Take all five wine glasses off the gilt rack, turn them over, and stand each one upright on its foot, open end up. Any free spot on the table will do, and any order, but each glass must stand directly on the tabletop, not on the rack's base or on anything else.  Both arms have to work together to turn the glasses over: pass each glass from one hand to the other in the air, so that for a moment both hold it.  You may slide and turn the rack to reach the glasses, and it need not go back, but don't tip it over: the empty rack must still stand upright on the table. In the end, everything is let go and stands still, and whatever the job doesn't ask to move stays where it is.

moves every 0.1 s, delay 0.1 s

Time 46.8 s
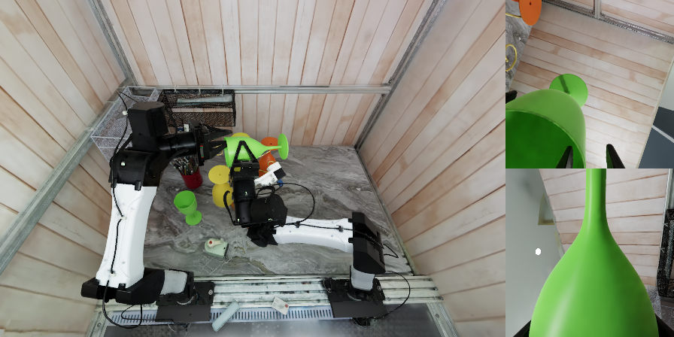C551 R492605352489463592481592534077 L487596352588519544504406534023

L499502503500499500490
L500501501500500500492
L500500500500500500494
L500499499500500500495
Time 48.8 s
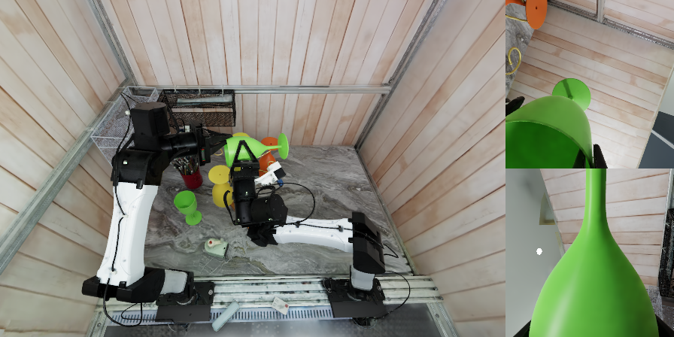C551 R492605352489463592481592535077 L487597353587521544504407536004

R501500500500500500515
R501500500500500500511
L499500500494498497500
L499501500492498496500
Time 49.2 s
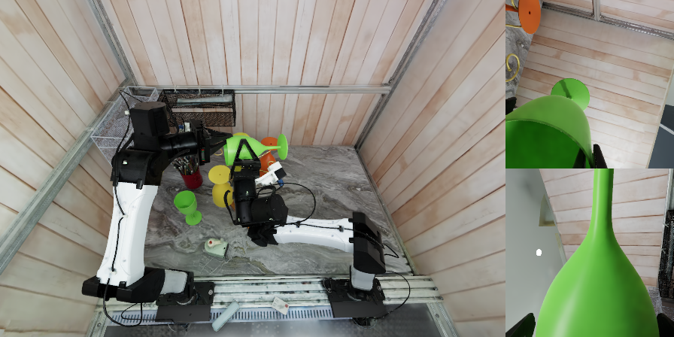C551 R493605352490463592480592535091 L487596353587520544507404528004

L500501500492498496500
R499505489 L500501499493498497500
R501509479 L500502500494499498500
R503514468 L499502500496499498500
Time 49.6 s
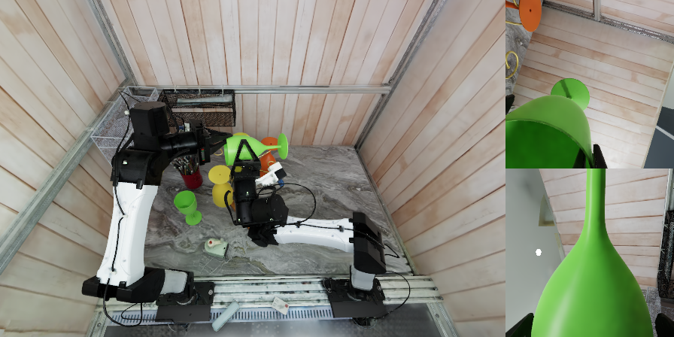C551 R493606352489463592481592535091 L487596353587520544505405532004

R505515459500500499500 L499502500497499499500
R508514460
R519518473501501492500 L495500500502498503500
R529522486501501484500 L490499500504497507500
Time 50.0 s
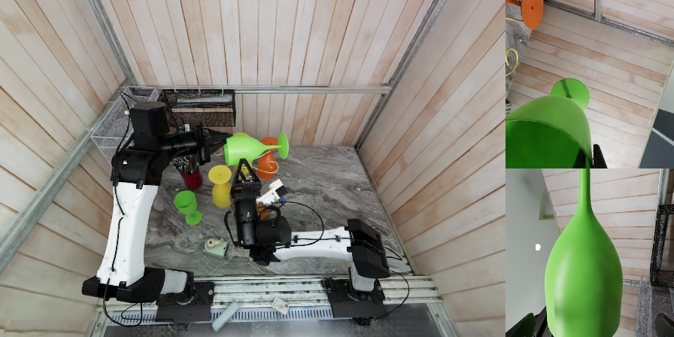C551 R493612340486463592483592534091 L487596353587520545504406534004

R534525498503502479500 L482496500509494512500
R531522504505502478500 L475495502512491517500
R521525509507502475500 L471501505512489521500
R514530513508501471500 L469505506511489523500
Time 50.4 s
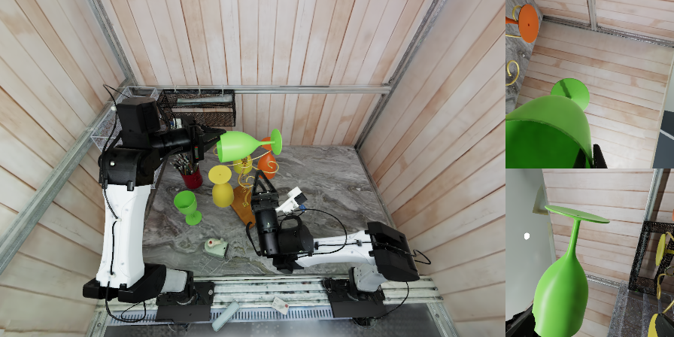C551 R506620338482466592501594535091 L482591352583522552510403524004

R509530514508501470500 L467510506510488524500
R507529514509500470500 L466512506509488525500
R505528515509500471500 L465514503509487525500
R504529516509499471500 L464513503510487525500
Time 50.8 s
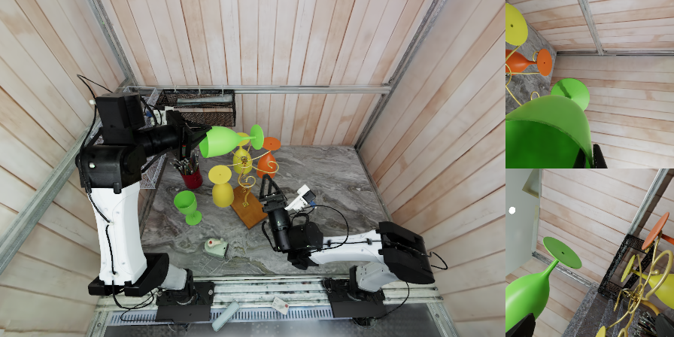C551 R514630344477467591529587539091 L473589352570529565528405513004

R503528517509499471500 L463515501508486526500
R502528517509499471500 L461512498509486526500
R501527518510499471500 L460512492508486527500
R501528518510499472500 L458516488507486528500
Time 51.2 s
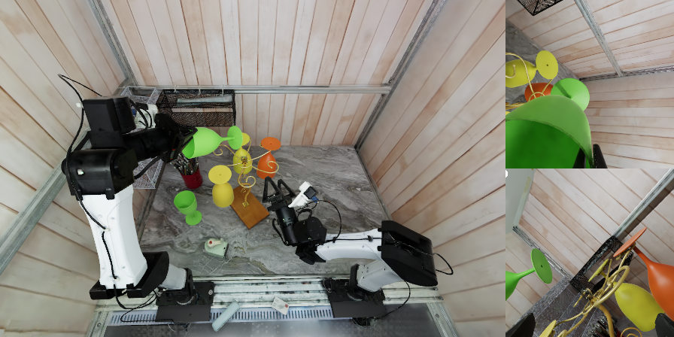C551 R519640351470469590554573543091 L462591353553536577547412509004

R500526517509498473500 L459525484503486527500
R498527516509498474500 L461532483499487526500
R494523512507498479500 L468529487498489521500
R493523511506498481500 L471531488496491519500
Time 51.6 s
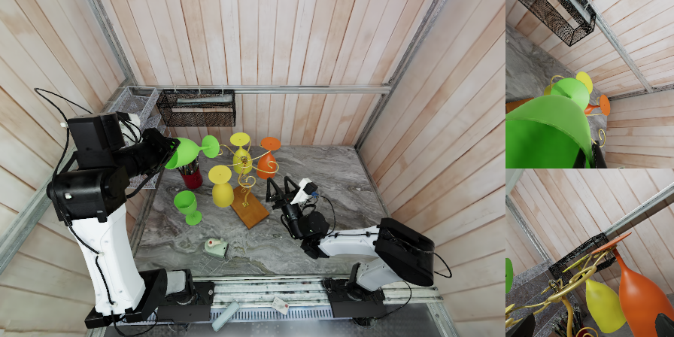C551 R522648358465471589571553546091 L451597346532543584564424514004

R495520511507498482500 L472535488493492518500
R499519512507499483500 L471539486492492518500
R498515509506499487500 L478529489494494514500
R497514508506499487500 L480531488493494513500
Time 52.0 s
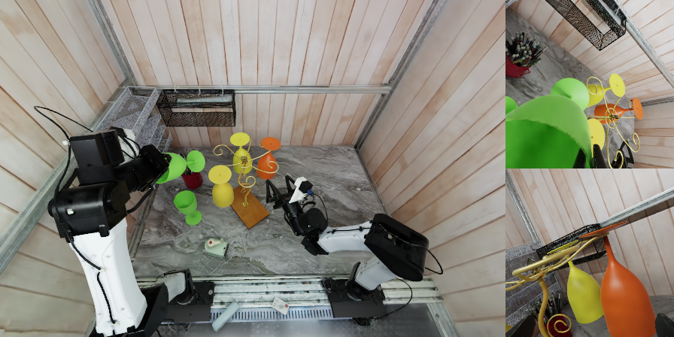C551 R523654362460474588580538547091 L444607342519552584572435524004

R498514509506499487500 L479533488492494513500
R501518512506500485500 L475540487489493514500
R500516509505499488500 L478531490491494512500
R498513507505499490500 L479532490490495511500
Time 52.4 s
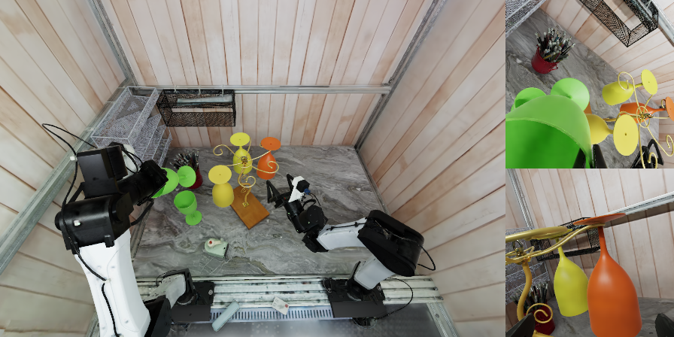C551 R524658365458476587584525548091 L439617337508559580576444533004

R498510505505498492500 L479537488489495511500
R499510506505499492500 L477544486486494511500
R499508505504499493500 L482534488489496510500
R498506503503499496500 L482533489488496510500
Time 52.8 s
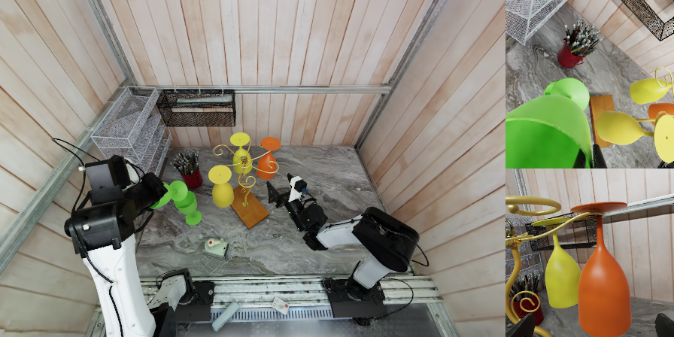C551 R525661368455478587586515548091 L434627334499567574578454543004

R497504501 L481538489486496509500
R497504501 L479545487483494509500
R498503501 L484533490486496508500
R498503501 L486533492485496507500
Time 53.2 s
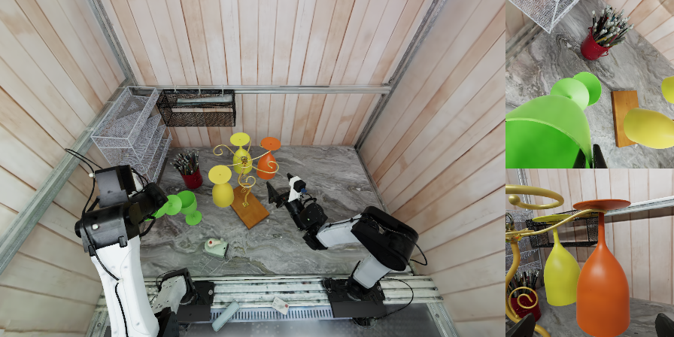C551 R524662368454478586586512549091 L430638331491575565578464552004

R499502501 L486536493483496506500
L486543492481496506500
L488546494479496505500
L490547497478496504500
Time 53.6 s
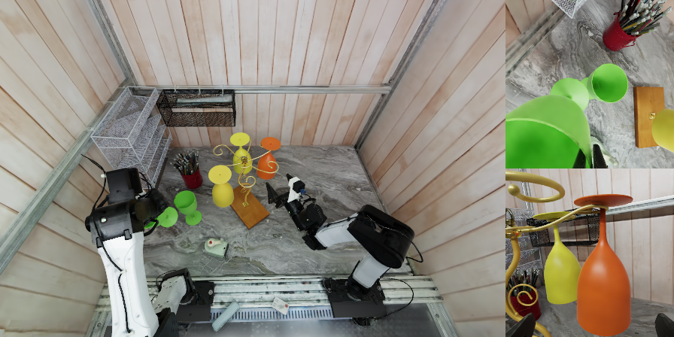C551 R524663368454477586586512550091 L426648329486583554577475559004

L492543499480496503500
L493543502480495502500
L495543504480495502500
L496540503482495502500
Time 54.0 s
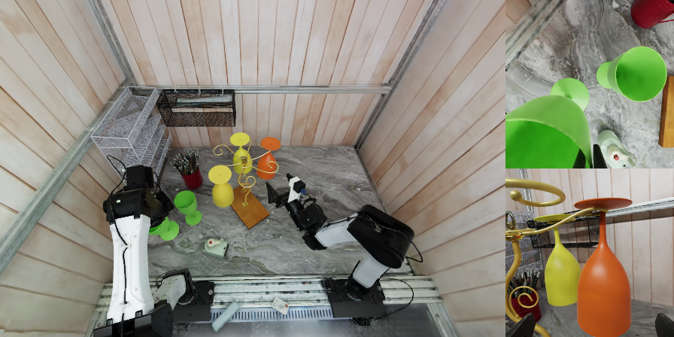C551 R524662368454476586586512550091 L425662331485593535575488565004

L497542502483496502500
L497542501486496502500
L497538499490497503500
L497533497493498503500
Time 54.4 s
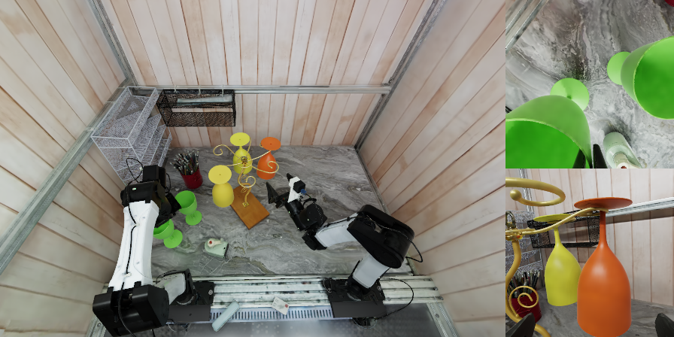C551 R524662368454476586586512550091 L426675333485597520573497568004

L496524496496499503500
L496519496497500503500
L496515495497500503500
L496513494497500503500
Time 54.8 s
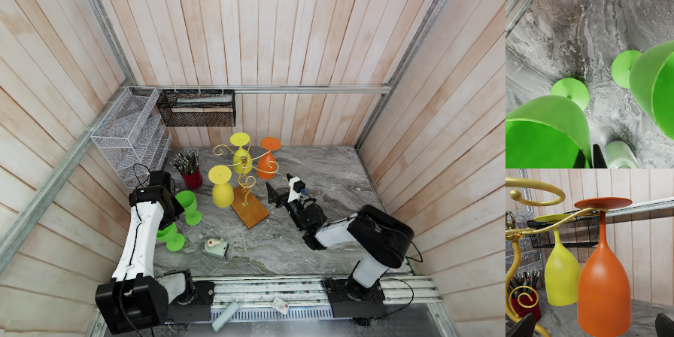C551 R524662368454476586586512550091 L426683334485597518572498569004

L496509493496500503500
L497506492496500503500
L497504491496500503500
L497504490495500503500
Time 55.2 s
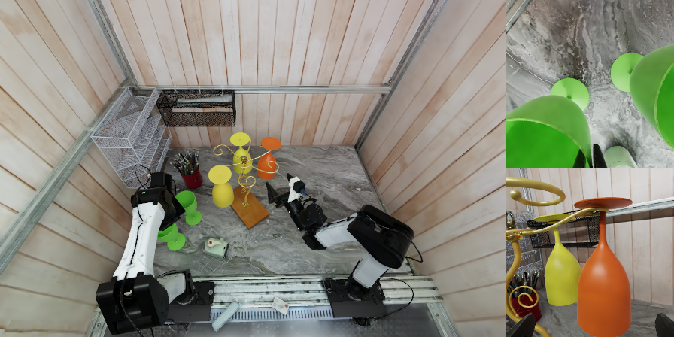C551 R524662368454477586586512550091 L425685335484597520572498569004

L497504489495500502533
L497504489495500502533
L498504489495500502520
L499503491495500501500
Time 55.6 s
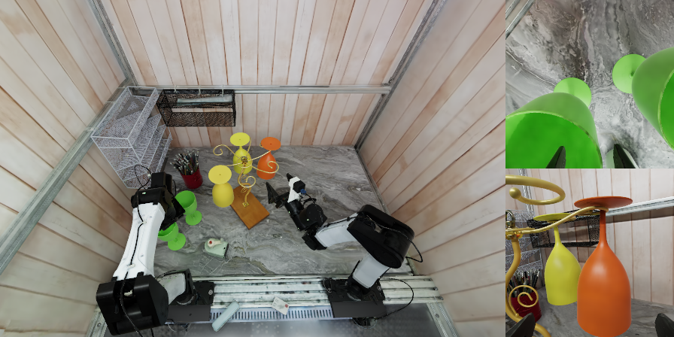C551 R524663368454477586586512550091 L425685334483597519572499569036

L500502493496501501500
L501501496
L501501498
L501491499
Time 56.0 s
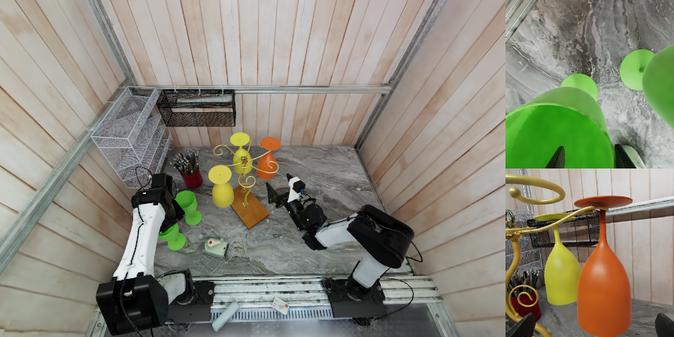C551 R524663368454477586586512550091 L425686332482597516572502569036

L502483499
L502478500
L501477502
L501481501
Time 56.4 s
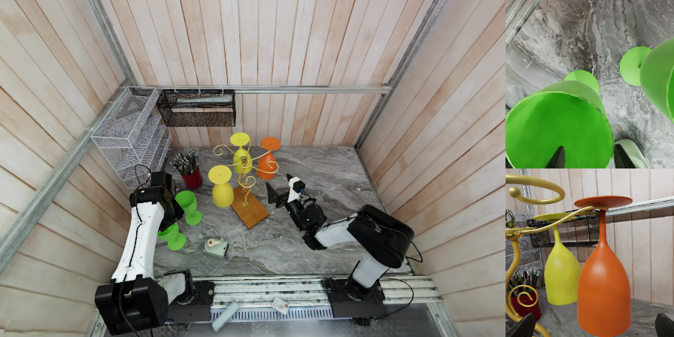C551 R524663368454477586586512550091 L425682331482597515573503569036

L501484501
L501486501
L501488502
L501488502
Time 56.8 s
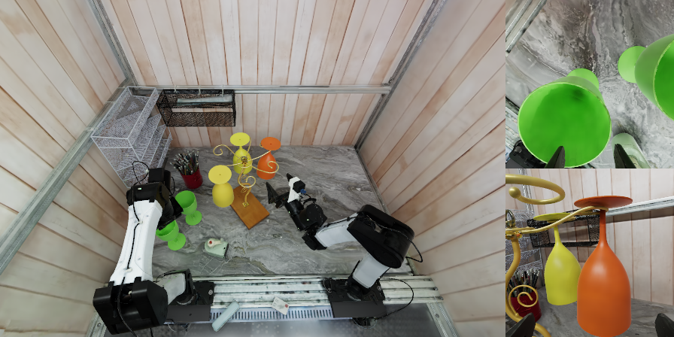C551 R524663368454477586586512550091 L425678331482597515573503568036

L501488502
L500489503
L500492503
L500495504
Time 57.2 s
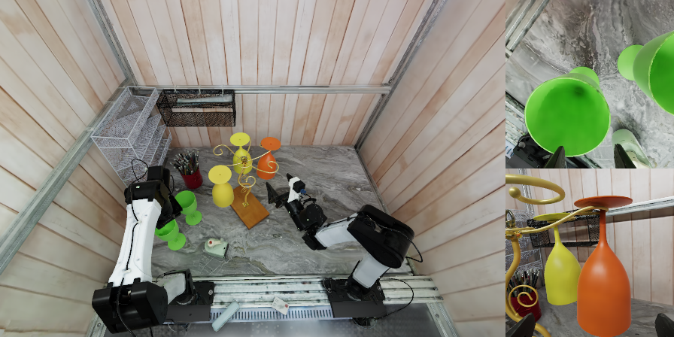C551 R524663368454477586586512550091 L426675330482597515573503568036

L500496504
L500496505
L500496505
L500496505
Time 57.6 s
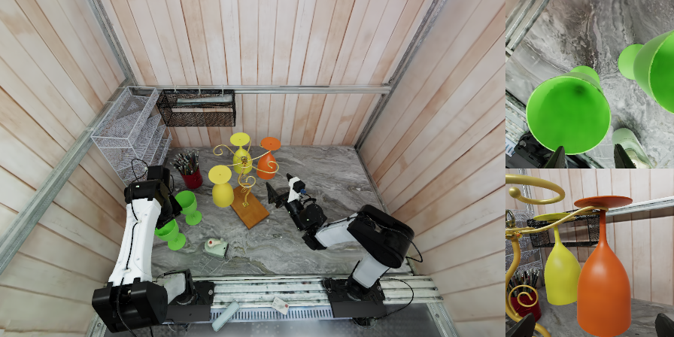C551 R524663368454477586586512550091 L426675330482597514573503568036

L500497503
L500499502
hold
hold
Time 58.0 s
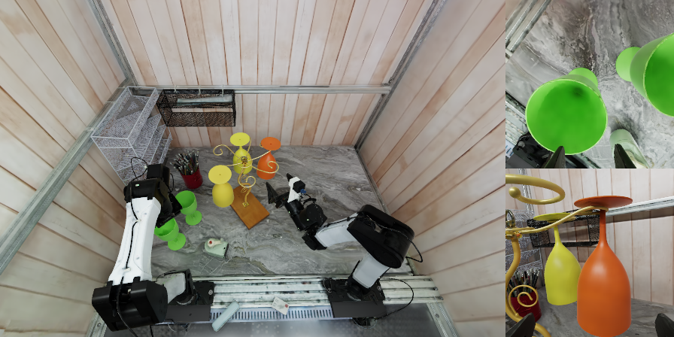C551 R524663368454477586586512550091 L426674331482597515573503569036

hold
R499505507498497498500
R497511513496495497500
R494520523494490495500
R490527527491486494500
R489524520492486495500
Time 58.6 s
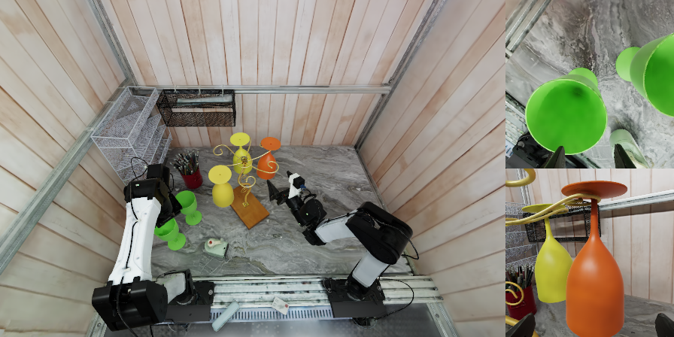C551 R525666374451481585585510551091 L426674331482597515573503569036

R483519516494487496500
R477514516495489498500
R475509518497492499500
R477506518498494500500
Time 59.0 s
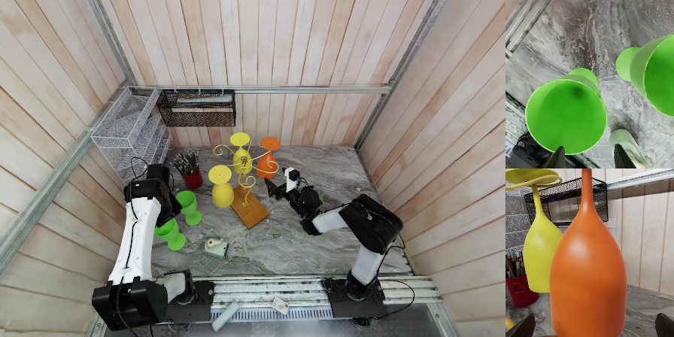C551 R522672382443489581581510558091 L426674331482597515573503569036

R483503516498497500500
R486502514
R489501511
R490502509
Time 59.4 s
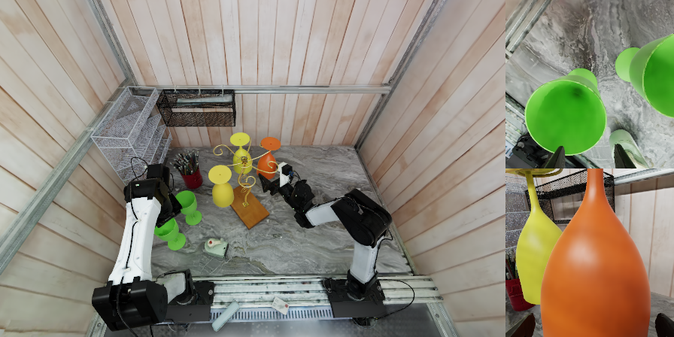C551 R516673388441489580580510560091 L426674331482597515573503569036

R491503507
R492503507
R494502504
R495501502
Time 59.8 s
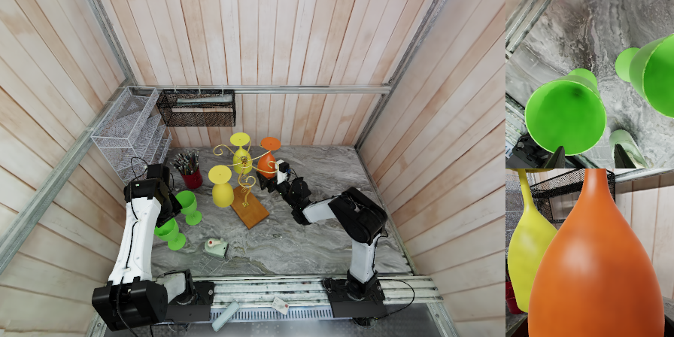C551 R514673391441490580580510560091 L426674331482597516573503569036

R497501500
R497500499
R497500499
R497500499
R497500499500498501493
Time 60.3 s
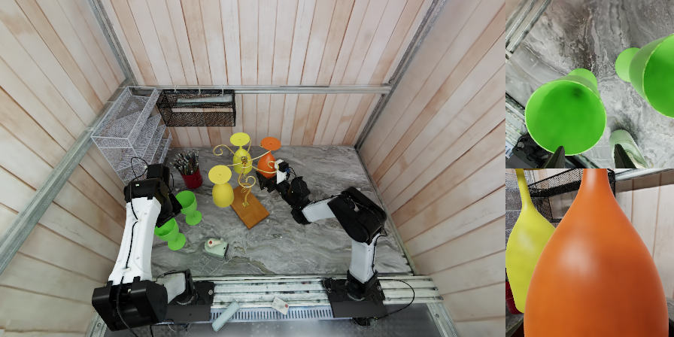C551 R514673391441490580580510560091 L426674331482597516573503569036

R498500500500499501493
R499500500500499501486
R499499499500500501486
R500498500501500500486
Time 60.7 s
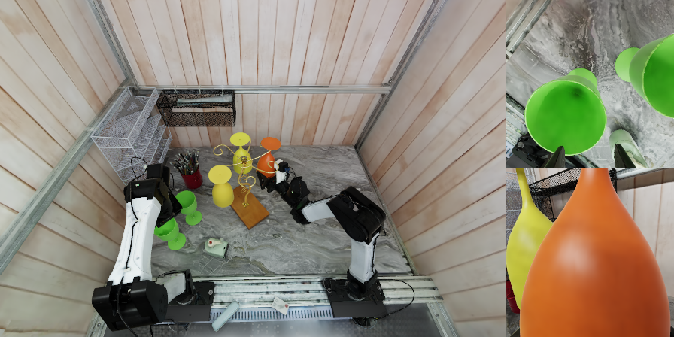C551 R513674391440491580579511561081 L426674331482597516573503569036

R500498500501500500493
R501498500501500500493
R503493500502500500493
R505487500503500499490
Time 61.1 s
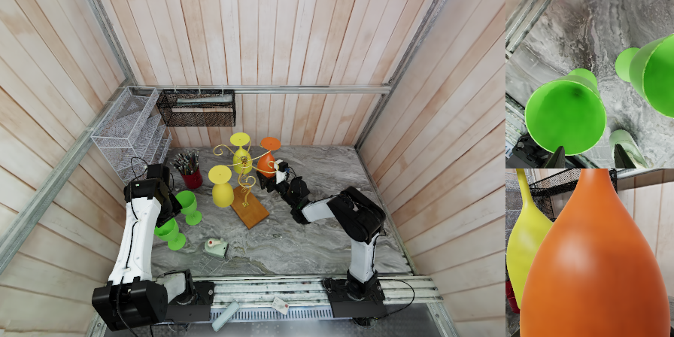C551 R513674391440491580579511561080 L426674331482597516573503569036

R508486497503500498490
R511486494503500498490
R510486490504500498490
R508486486504501498490
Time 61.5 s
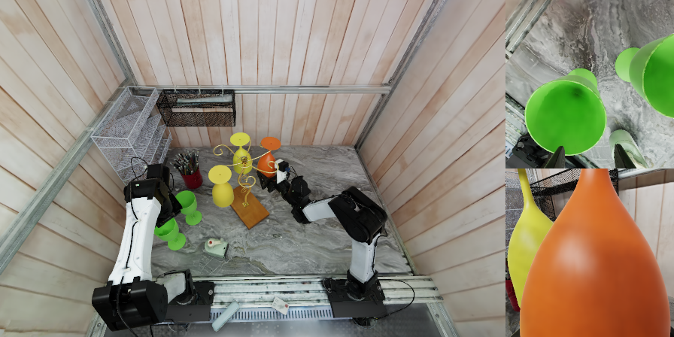C551 R514673391439491579578510562080 L426674331482597516573503569037

R504488486504501499490
R500487486505502499490
R496487489506502499490
R493487490507502498490
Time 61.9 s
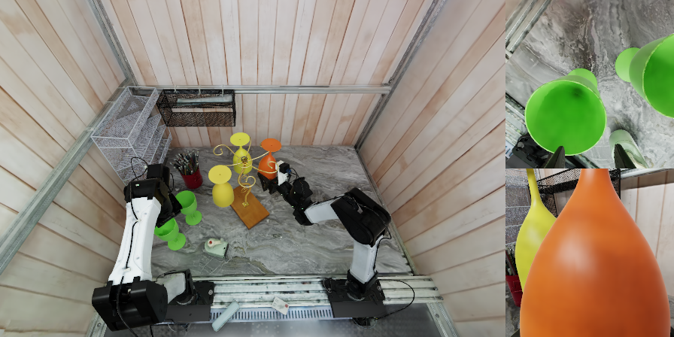C551 R514674388438492578578508562080 L426674331482597516573503569037

R492487494508502498490
R491488499509502497490
R490488504509502496490
R488490506509502494490
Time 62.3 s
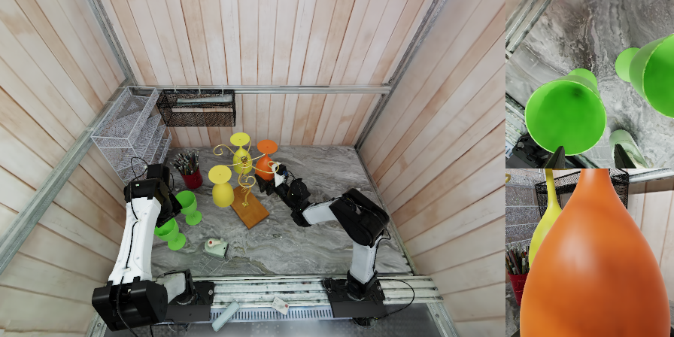C551 R511672387437490577577504563080 L426674331482597515573503569037

R489493509509502492490
R490497511508501489490
R494500515506500487490
R497502518505499485490
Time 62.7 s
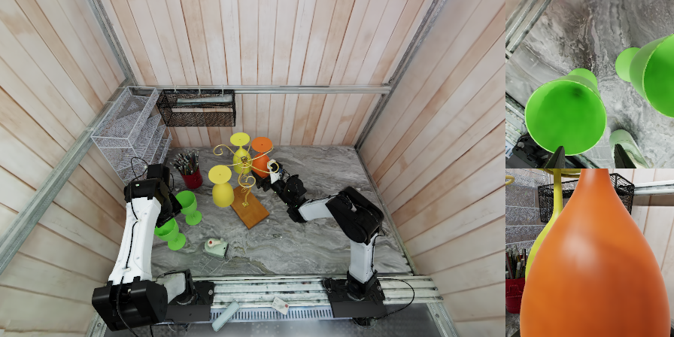C551 R507670390437488577578494563080 L426674331482597515573503569037

R499501520503498487490
R503502524502497488490
R503506524500495493490
R502509523499494497490
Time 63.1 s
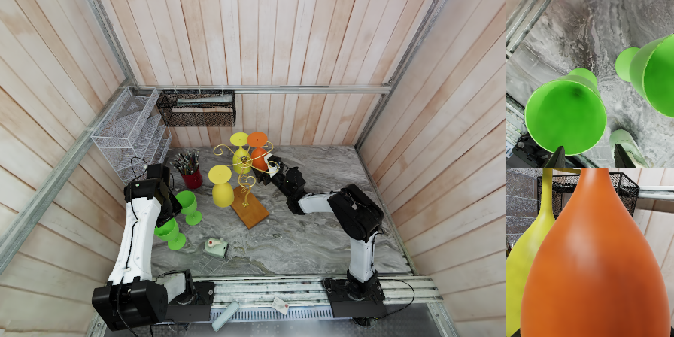C551 R507668397435490575576485564080 L426674331482597515573503569037

R500510514499495499490
R503507509498495502490
R506500506497495505490
R507495506498496506490
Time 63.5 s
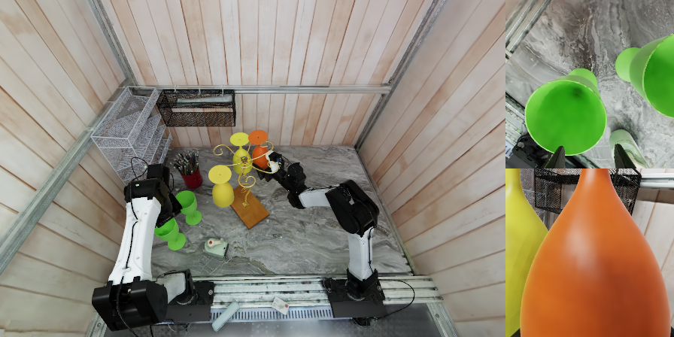C551 R509672403432493573573486567080 L426674331482597515573503569037

R509494508498498506490
R508494507499498505490
R506494506499498505490
R506494506499499504490
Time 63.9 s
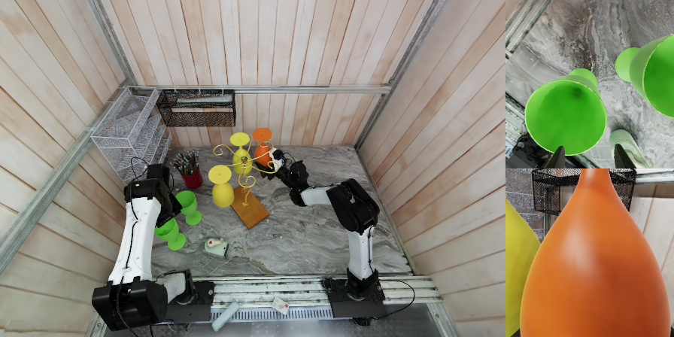C551 R511672405430493571572491569080 L426674331482597515573503569037

R506494506500499504490
R506495506500499504490
R504496505
R503496503
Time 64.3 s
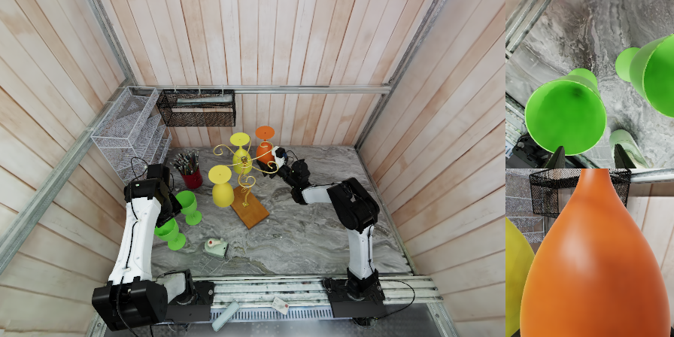C551 R513672407430492571571494570080 L426674331482597515573503569037

R501494501
R501493500
R501493501
R501493501
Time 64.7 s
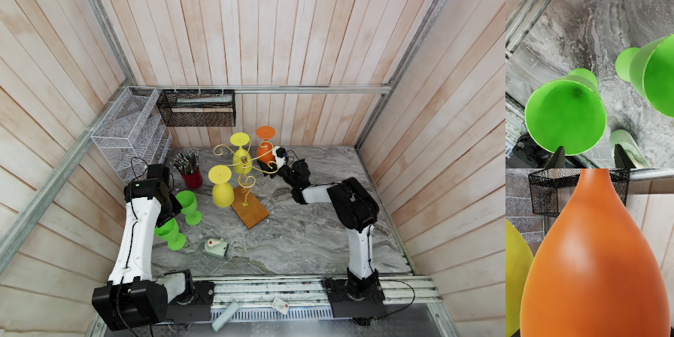C551 R513672407430492571571496570080 L426674331482597515573503569037

R502494501
R502496500
R501498500
hold
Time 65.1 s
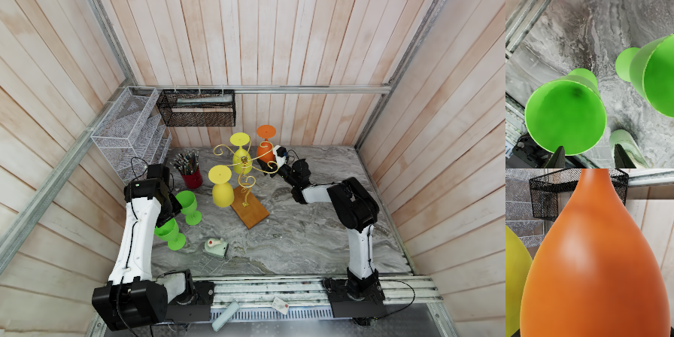C551 R513671408430490571571495570080 L426674331482597515573503569037

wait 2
R505493502496500501490 L505496500504500499500
R509485504493499503490 L509492501508500498500
R516473506488498506490 L517485502514501496500
R521458507485497509490 L522479503519500495500
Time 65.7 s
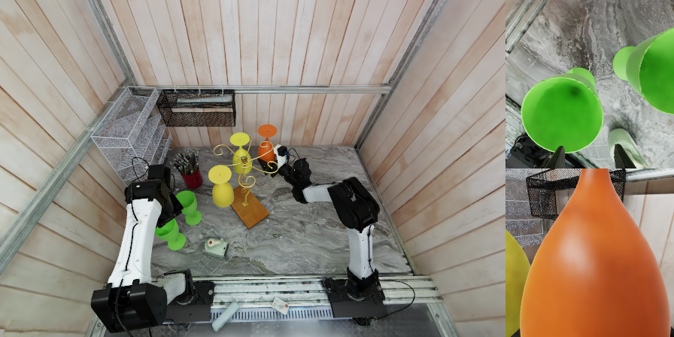C551 R515671409430493571571499570080 L427673331483597518574500568037

R517455503488497509490 L519481503517500495500
R515453501486496509490 L519482504517499495500
R513460500482495509490 L520482506518498495500
R512469500482495507490 L520483507517499495500
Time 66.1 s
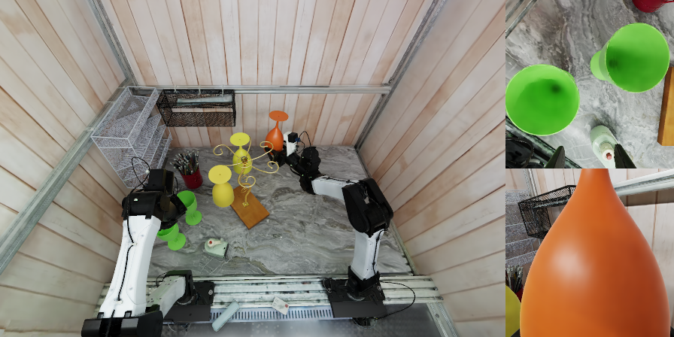C551 R521658413430494571570514570080 L434668331487593535575486565037

R512465498481495508490 L519479507519498495500
R512462496479495509490 L519477508521497495500
R509465495481496508490 L516480508519497496500
R507460491481496508490 L515478508520496496500
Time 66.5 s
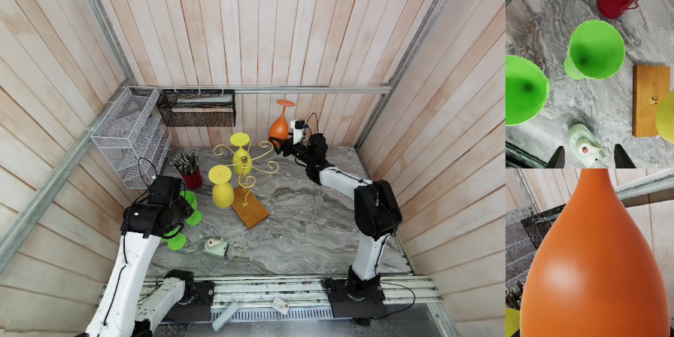C551 R525650415428499570566530569080 L441663331493587549576473559037

R505459488479496508490 L515476510522494496500
R503465488481497506490 L514478510520495496500
R501462485480497507490 L514476510521493495500
R500461482479498507490 L513473511523492495500
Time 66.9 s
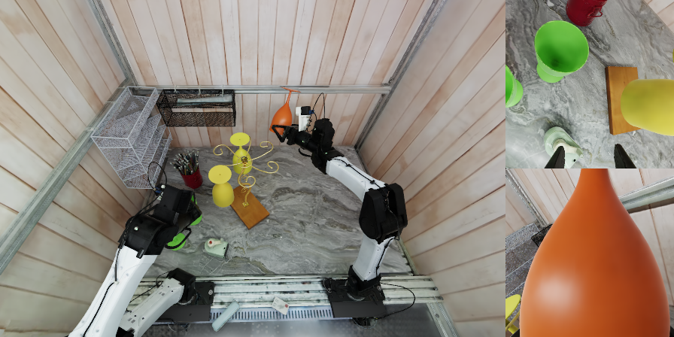C551 R526636415426504568561548563080 L450658331499576565576459550037

R499466482480498506490 L513475511521493496500
R495464477480499506490 L512474511522492495500
R492465473478499505490 L511471512524490494500
R490469472480499505490 L511472511523491494500
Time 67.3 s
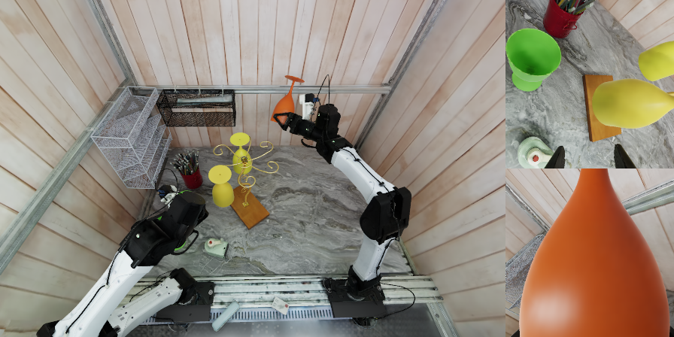C551 R526625414426510566556563554080 L457653332502564576575449541037

R484471468480499504490 L511470511523491494500
R481482467477500504490 L510469511524491493500
R481486468476501503490 L511470510523492494500
R479493468477502502490 L512470509522493493500
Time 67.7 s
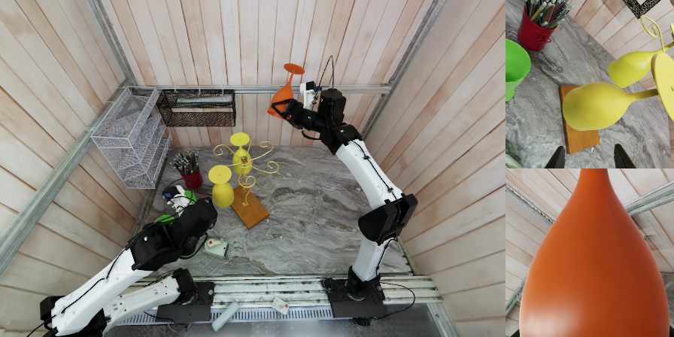C551 R522611406423513563551573547080 L463649334504551586574440532037

R477504470475503501490 L511468509522493493500
R475511469474504500490 L513468509522494493500
R483516479479504499490 L508474508517494495500
R484517476481504499490 L507473507517495495500
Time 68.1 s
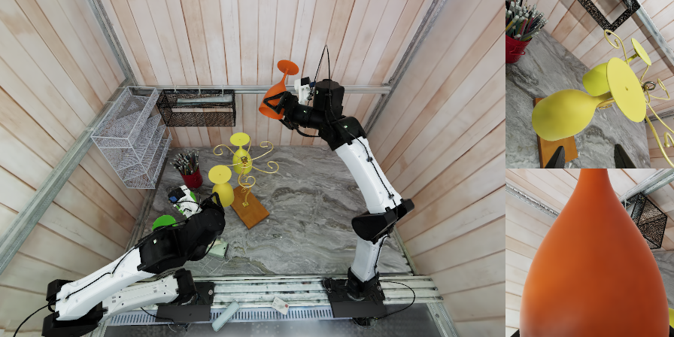C551 R514602394422519559545583532080 L470643335506533594570432519037

R484517473482505500490 L509471506518496495500
R479510465482505501490 L512470504520498495500
R484503469488503501490 L507472503516497495500
R488499468489504502490 L505468502516498495500
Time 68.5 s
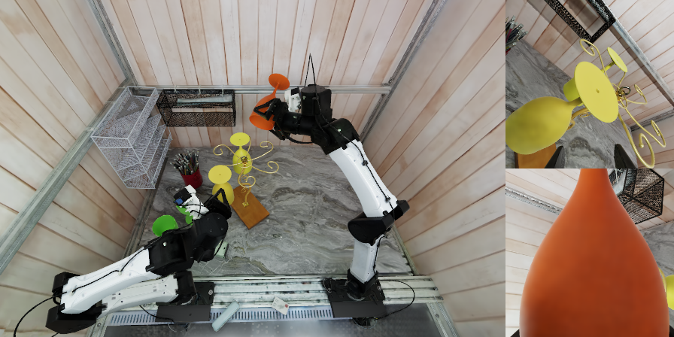C551 R506606386423529556545588516080 L475639336507519598569429509037

R488502468489505503490 L505466502517499494500
R484502460487505503490 L507466501519500495500
R489499464491504503490 L504471500515500495500
R492498465491505503490 L501467499515501494500
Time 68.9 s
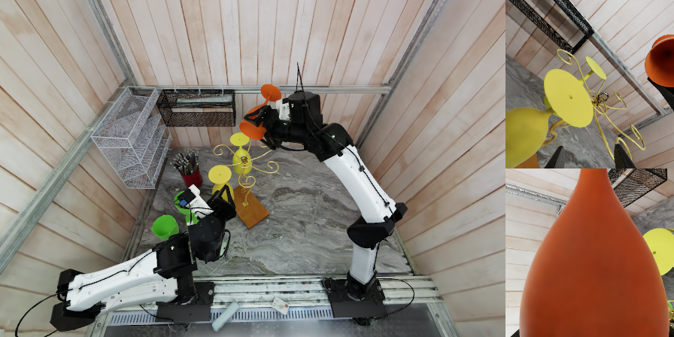C551 R498608377422533554542591505080 L478634337509505600569427497037

R494502466491506504490 L499465497516502493500
R489504461490505504490 L501467497517504495500
R492503468493504504490 L500471497514504495500
R493500472494505505490 L500471497512504495500
